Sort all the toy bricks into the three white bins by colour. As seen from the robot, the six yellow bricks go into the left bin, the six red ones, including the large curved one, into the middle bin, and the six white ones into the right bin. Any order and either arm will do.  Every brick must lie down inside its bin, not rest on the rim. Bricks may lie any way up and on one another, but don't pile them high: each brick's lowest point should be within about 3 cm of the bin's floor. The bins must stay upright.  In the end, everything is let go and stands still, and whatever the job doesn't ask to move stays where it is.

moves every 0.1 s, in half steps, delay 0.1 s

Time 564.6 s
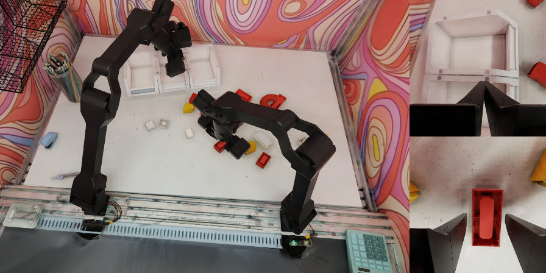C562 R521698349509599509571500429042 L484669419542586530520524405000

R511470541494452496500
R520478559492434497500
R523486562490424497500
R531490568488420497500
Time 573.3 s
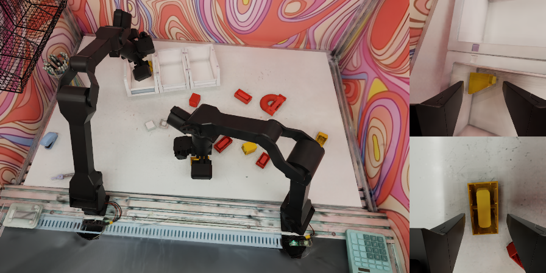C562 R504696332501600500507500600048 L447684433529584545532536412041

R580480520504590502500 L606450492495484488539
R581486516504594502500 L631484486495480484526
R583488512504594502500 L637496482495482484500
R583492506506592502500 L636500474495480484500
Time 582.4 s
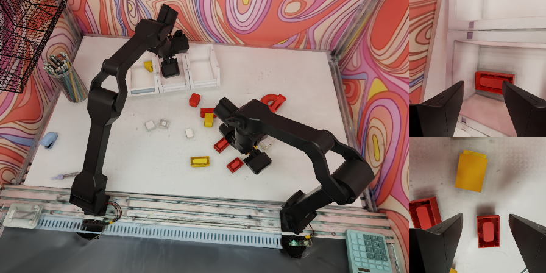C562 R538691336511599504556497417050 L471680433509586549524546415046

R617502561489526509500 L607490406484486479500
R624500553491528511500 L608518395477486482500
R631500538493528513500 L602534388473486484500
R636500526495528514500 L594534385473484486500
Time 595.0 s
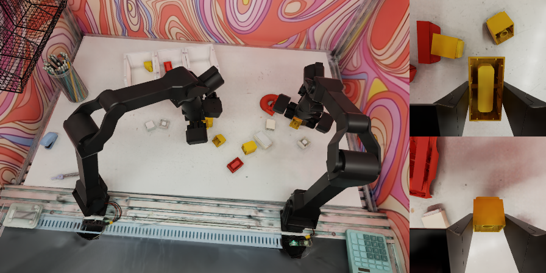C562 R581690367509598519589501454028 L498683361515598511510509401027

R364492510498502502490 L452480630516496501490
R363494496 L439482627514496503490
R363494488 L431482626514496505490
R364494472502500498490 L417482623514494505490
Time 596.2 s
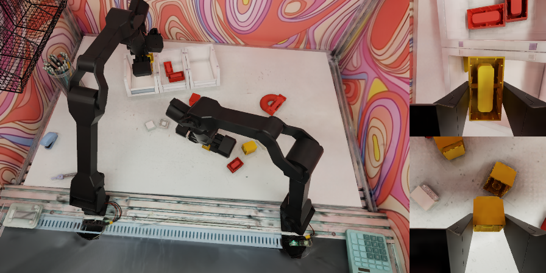C562 R505693343513597522589498454028 L444677426499593536516536408027

R476532480 L465520519498498504490
R494512498502500500516 L492512505
R498504500500500500516 L496502504
R498498502500500502516 L498496502
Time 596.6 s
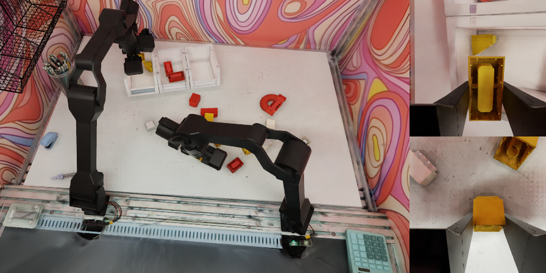C562 R501700338514596524589499454036 L437681430496594535516535408027

L500494502
R498496502
R498496500
hold
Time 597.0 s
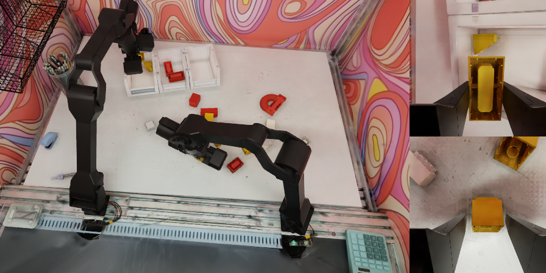C562 R501700339513596524589499454043 L437680430496593535517536408027

hold
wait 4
L500534500496500500490
L498570500490500501490
L498586500486500503490
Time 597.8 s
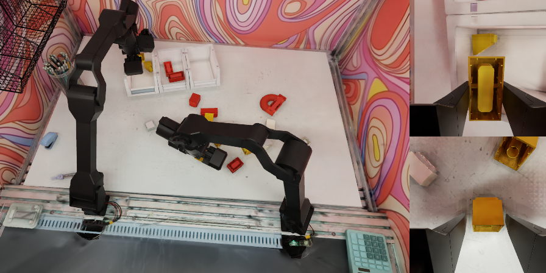C562 R501700339513596524589499454043 L437684430496594534516534408027

L498584500486500503490
L500556500492502501490
L502536500494502500490
L500518500496500500514
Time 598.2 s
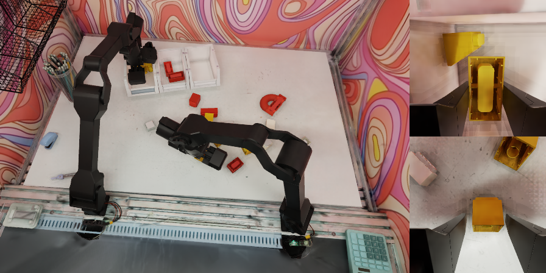C562 R501700339513596524589499454043 L437698430495596527516527405027

L500510500498500500512
L498502500500500500512
hold
hold
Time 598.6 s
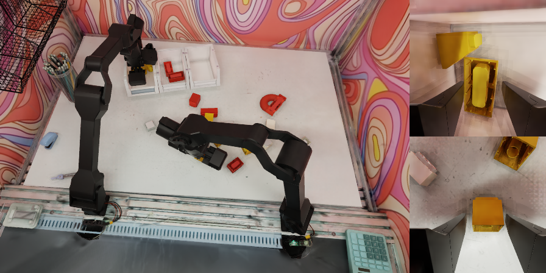C562 R501700339513596524589499454043 L437699430495596526516526405040

hold
R504482504 L500482498502500500500
R509462507498498498500 L500464498506500500500
R549452538490484499506 L512426497512502499500
R589452563480472498506 L518396495516502499500
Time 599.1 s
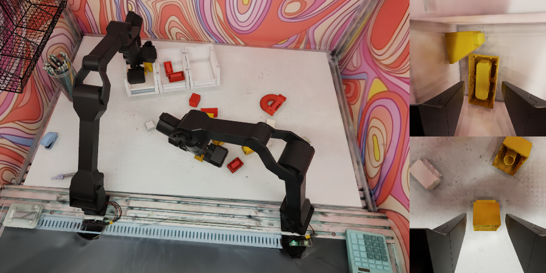C562 R503695340513597523590498455044 L437694430495596529516529406039

R624476575476462502500 L565404481512512499500
R638494572478458506500 L606422468506520500500
R647506557483454509500 L635472450496528500525
R648504547489454515500 L638502443492530501525
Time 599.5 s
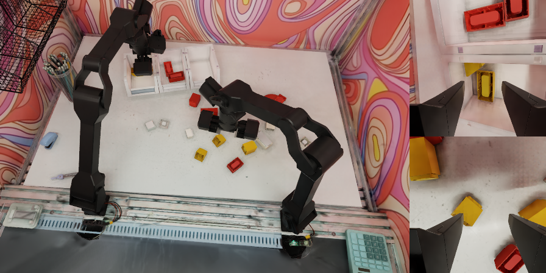C562 R527691354506599509598496480050 L452677425499594535506535407045

R644504527495452516500 L635522434490530503514
R644502515501452518500 L633520426488528505500
R638502500511452517500 L626520416488528507500
R636500490517454517500 L622518413490530507500
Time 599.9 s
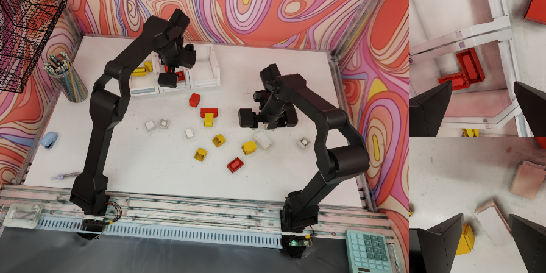C562 R556691359490599506599509513050 L478680411503596528486528405066

R631500476525454510500 L613520407490530507500
R624498471531454506500 L607518402490528507500
R613498459534458499500 L600518394493528509500
R603496456538460495500 L594516391493530509500
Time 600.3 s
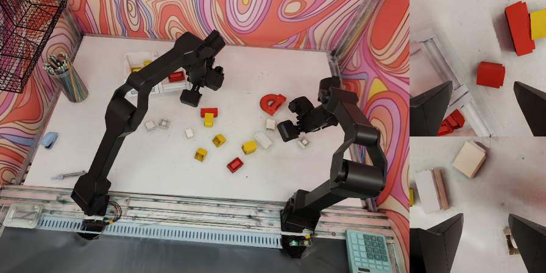C562 R582691355478596519589511545050 L501684392504598521466521408066

R570496467528474496500 L584516385493530509500
R539498479516484497500 L577516380493530509500
R514500493506494498500 L571516376493530511500
R504502498 L565514375495530510500
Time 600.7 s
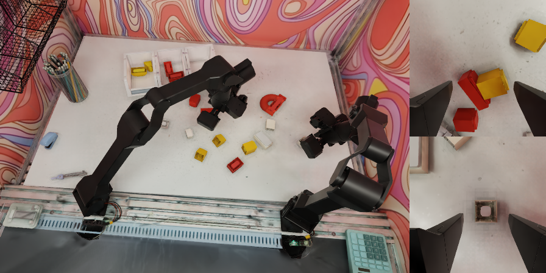C562 R595690349475592531580501560050 L518687369501599515446514417066

L554516372495530510500
L546514372497528510500
L537514375497528510500
L529510379497526510500
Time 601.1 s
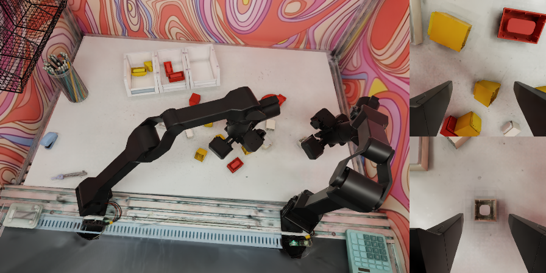C562 R595690349475592532579500561050 L528689343497599512429507430066

L518508416497518508500
L507506455498510506500
L503502486
L502502494
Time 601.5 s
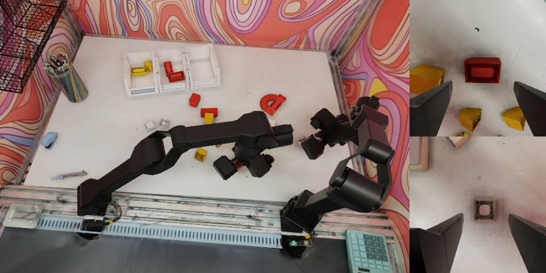C562 R595690349476592532579500561050 L531690329493599511422502438066

hold
hold
hold
hold
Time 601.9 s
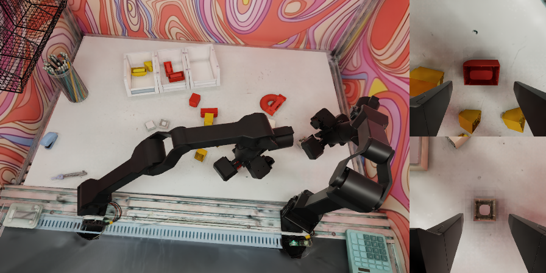C562 R595690349476592532580500561050 L531691328493599511421501438066

R496524506 L498524504500500504500
R491548513 L497548510498500506500
R491552515 L495554508
R493544511 L496546506
R496524506500500500460 L500524502500500500460
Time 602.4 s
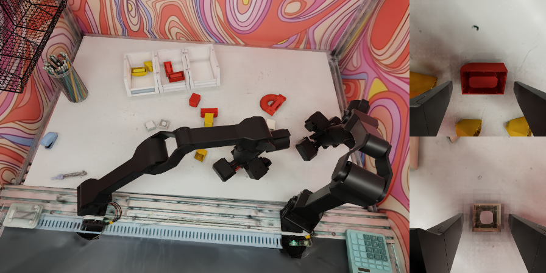C562 R593697351476592531579500561050 L530698330490599511422499438066

R498510502500500500460 L500510500500500500460
R500500502500498500465 L502500500500500500460
R500500500500498500473 L500502500500500500460
R500500500500500500473 L500500502500500500460
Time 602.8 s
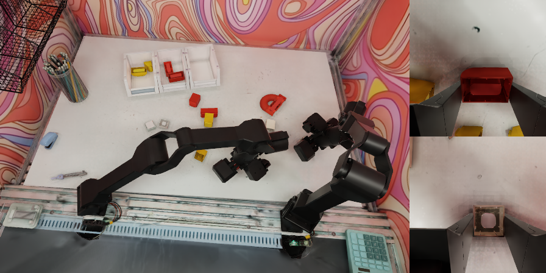C562 R593700351476592531579500561027 L530701330490599511422499438043

R500502500500500500473 L500500500500500500460
hold
hold
L498486502500500498490
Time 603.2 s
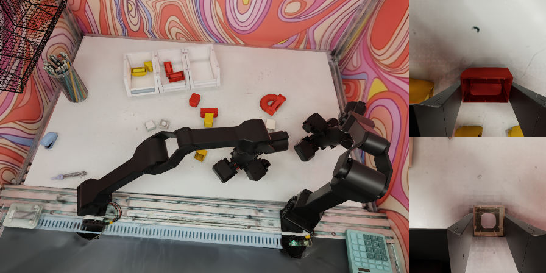C562 R593700351476592531579500561027 L530701330490599511422499438043

L498466506
L493448539502506494490
L485438569503512492490
L474454604506516494490
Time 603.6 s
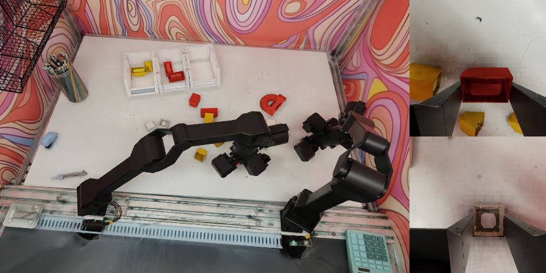C562 R593700351476592532579500561027 L530695332492599511421500439043

L467474619508518495490
L457488622508518499490
L451488622508518499490
L443486621508518501490
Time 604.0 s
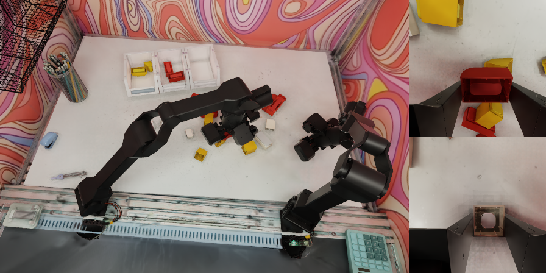C562 R593700351476592532579500561027 L522689358498599516414506450043

L439484619510518499490
L429484616510518501490
L422484612510518503490
L416486605510518505490
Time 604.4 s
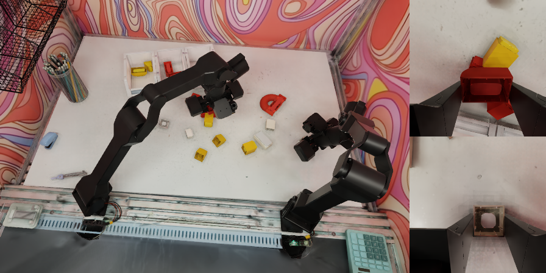C562 R593700351476592532579500561027 L510686381500598521408509461043

L410484603510518505490
L401482598511518507490
L397480596513518509490
L396482584511516511490
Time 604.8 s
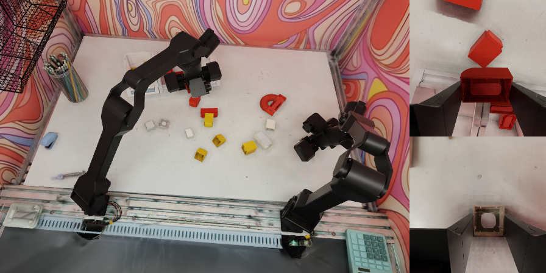C562 R593700351476592532579500561027 L491683401500596527404507474043

L399484574511514511490
L431490547507510508490
L460494525504506504490
L488496507
